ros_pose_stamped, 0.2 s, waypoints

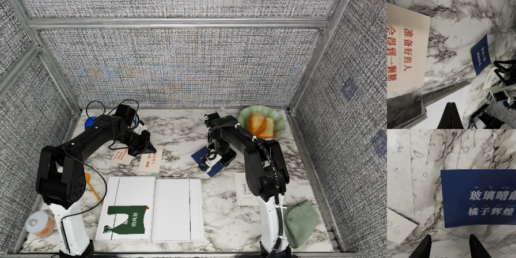R 390 -175 50, 4 -10 -99, 79 61 -3, 47. L 401 114 116, 8 -61 -79, 15 -78 61, 0. Camera -124 -53 888, 64 0 -77, 0 -100 0
right_pose: {position: {x: 0.3902, y: -0.1751, z: 0.0503}, orientation: {x: 0.438, y: 0.897, z: -0.037, w: 0.040}}
right_gripper: {position: 0.0471}
left_pose: {position: {x: 0.4006, y: 0.1140, z: 0.1159}, orientation: {x: 0.942, y: 0.085, z: 0.013, w: 0.324}}
left_gripper: {position: 0.0000}

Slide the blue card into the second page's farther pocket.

right_pose: {position: {x: 0.3703, y: -0.1642, z: 0.0714}, orientation: {x: 0.426, y: 0.900, z: 0.076, w: 0.048}}
right_gripper: {position: 0.0277}
left_pose: {position: {x: 0.4296, y: 0.0371, z: 0.0874}, orientation: {x: 0.935, y: 0.133, z: 0.039, w: 0.327}}
